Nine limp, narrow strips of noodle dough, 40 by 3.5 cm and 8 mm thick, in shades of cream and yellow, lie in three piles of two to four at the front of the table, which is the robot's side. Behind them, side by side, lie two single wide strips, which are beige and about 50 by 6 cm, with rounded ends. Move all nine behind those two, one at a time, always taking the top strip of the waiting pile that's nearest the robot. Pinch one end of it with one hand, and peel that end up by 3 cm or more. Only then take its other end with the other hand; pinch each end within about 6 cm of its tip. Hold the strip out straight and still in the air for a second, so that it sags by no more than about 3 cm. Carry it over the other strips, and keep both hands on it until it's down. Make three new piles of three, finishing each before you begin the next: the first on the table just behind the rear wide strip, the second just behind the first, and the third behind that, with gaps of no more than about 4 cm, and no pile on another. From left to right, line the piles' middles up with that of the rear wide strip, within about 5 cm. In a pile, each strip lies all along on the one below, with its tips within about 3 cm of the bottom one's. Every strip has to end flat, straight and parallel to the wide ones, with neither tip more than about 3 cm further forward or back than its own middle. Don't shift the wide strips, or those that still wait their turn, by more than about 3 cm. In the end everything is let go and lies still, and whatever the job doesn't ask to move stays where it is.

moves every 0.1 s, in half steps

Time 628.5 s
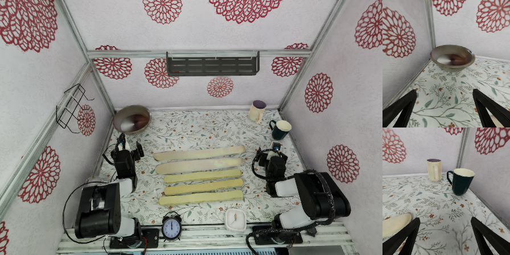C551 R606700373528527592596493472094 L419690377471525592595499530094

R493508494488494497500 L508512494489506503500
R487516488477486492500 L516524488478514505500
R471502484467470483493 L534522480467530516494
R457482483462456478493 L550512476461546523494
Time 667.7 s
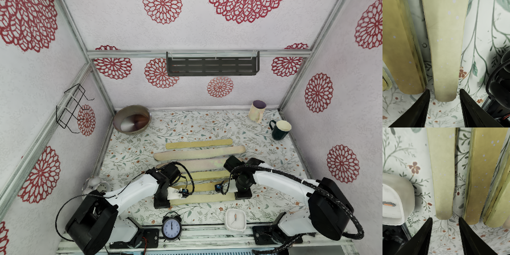C551 R557713322501600500493500600049 L469720315500600499508499400050

L502506499
L501506498
L501506498
L501506498
L501504498
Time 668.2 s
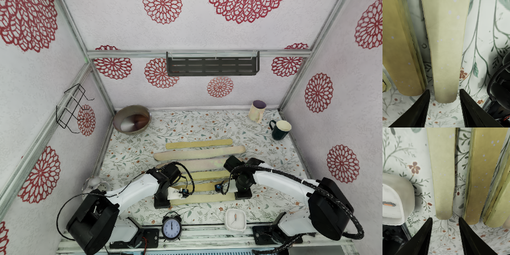C551 R557713322501600500493500600049 L469721315499600499508499400050

hold
hold
hold
L500500500500500500477
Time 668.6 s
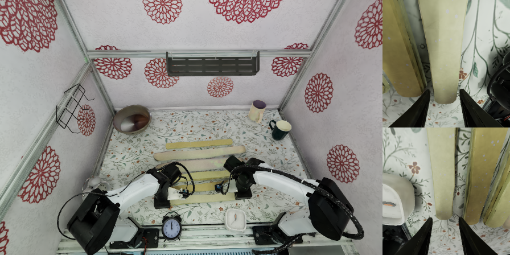C551 R557713322501600500493500600049 L469721315499600498507498400045

L500500500500500500477
L500500500500500500488
L500500500500500500493
L500500500500500500493
L500500500500500500493
L497488495498500501490
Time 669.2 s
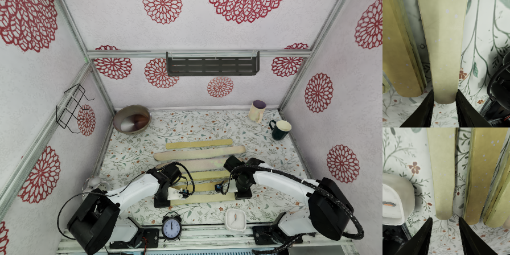C551 R557713322501600500493500600049 L469721315499600498507498400035

L493478488495500505490
R502510499502502501500 L499456489495500505490
R506522500503502503500 L508436494
R506530500 L522432504502498499490
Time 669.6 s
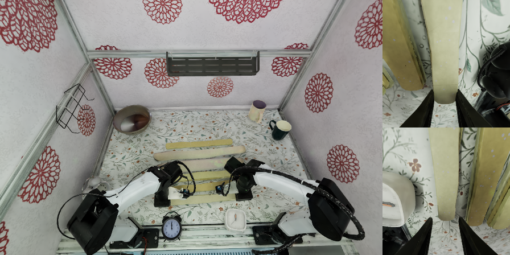C551 R558715321502600499493501600049 L470716314497600496505496400035

R503530505 L529438510505496495490
R496524509503500503500 L517460506505494497490
R495518511 L507474504502492499490
R496514509 L500484500501492498490
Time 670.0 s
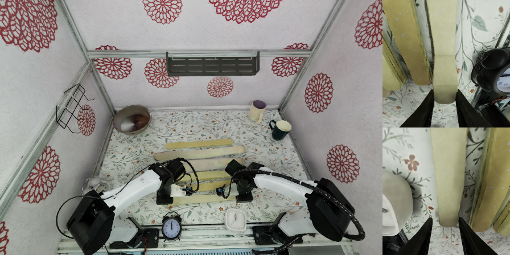C551 R558718320501600500493500600049 L473711315498600498504498400035

R498516506 L500486500501494498490
R501512504 L502486501
R498510506 L501486502
R498508506 L501486502
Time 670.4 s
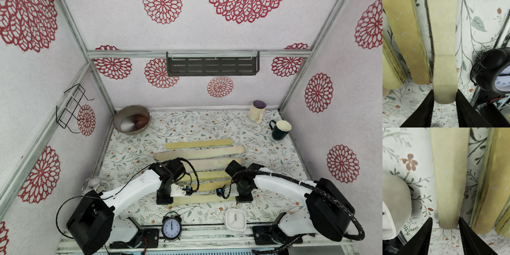C551 R559719320500600500493500600049 L473711315498600497505497400035

R498508506 L499490502
R498506506 L499494502
R498506506
R499506504
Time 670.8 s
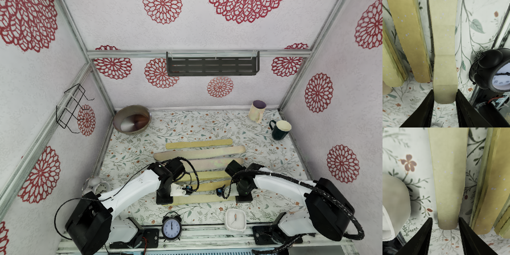C551 R558719321500600501493499600049 L473710315499600498506498400035

R501506502
R499502502
hold
hold
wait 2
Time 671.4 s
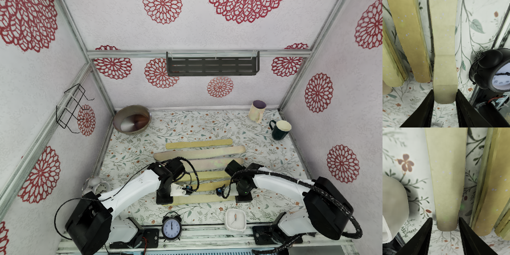C551 R558720321500600500493500600049 L473710315499600498506498400035

R500500500499500498478
R500500500499500498478
R500500500498500499489
R500498500500500500492
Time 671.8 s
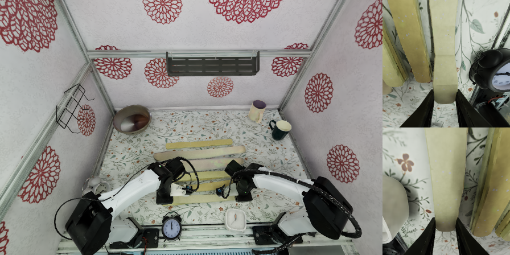C551 R559720321501600500493500600035 L473710315499600498506498400035

R500498500500500500492
R500498500500500500492
R506488493497500497490 L494496498499500502490
R514476487493500494490 L489494495
R516450486493500494490 L483484494
R516428486493502494490 L475476493497502503490
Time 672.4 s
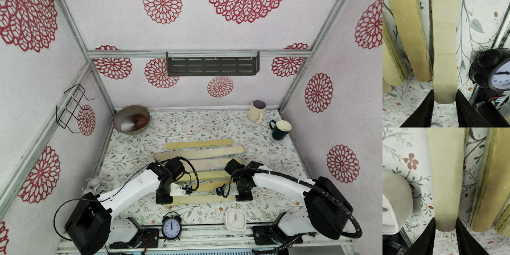C551 R559716321502600498493502600035 L473709315499600498507498400035

R513418491499502498490 L472472495
R514418493 L471474492499504504490
R514438495501502498490 L474482489499504504490
R513454497502502499490 L478488490499504504490
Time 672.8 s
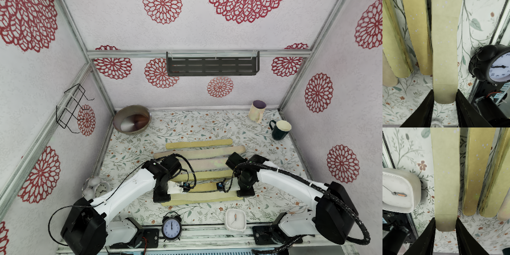C551 R558706322500600499493501600035 L471705316501600500507499400035

R514472495 L482494491497504505490
R514480495 L486496492497504505490
R513486497 L486498492497504505490
R511486497 L486500492497504505490
